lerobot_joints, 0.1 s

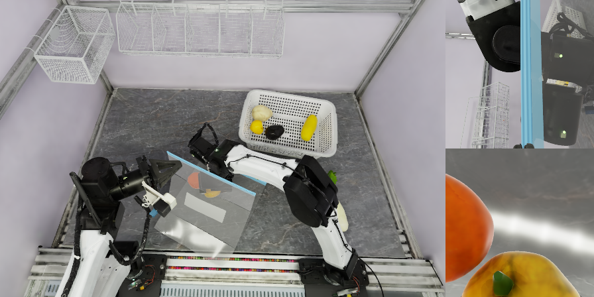R joints 54 126 99 -55 -9 44, 244 77 35, -5 21 -98, 17 -96 -22, 61. L joints 2 36 26 2 61 94, 217 160 266, 49 -87 -8, -9 4 -99, 3. Camera -87 29 845, 53 1 -85, 3 -100 0
{"right_j1.pos": 53.6, "right_j2.pos": 126.1, "right_j3.pos": 98.6, "right_j4.pos": -55.2, "right_j5.pos": -9.2, "right_j6.pos": 44.4, "right_grip.pos": 64, "left_j1.pos": 1.7, "left_j2.pos": 36.4, "left_j3.pos": 25.8, "left_j4.pos": 2.3, "left_j5.pos": 61.2, "left_j6.pos": 93.9, "left_grip.pos": 3}

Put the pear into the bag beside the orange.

{"right_j1.pos": 53.6, "right_j2.pos": 126.1, "right_j3.pos": 98.6, "right_j4.pos": -55.2, "right_j5.pos": -9.2, "right_j6.pos": 44.4, "right_grip.pos": 60, "left_j1.pos": 1.7, "left_j2.pos": 36.4, "left_j3.pos": 25.8, "left_j4.pos": 2.3, "left_j5.pos": 61.2, "left_j6.pos": 93.9, "left_grip.pos": 0}
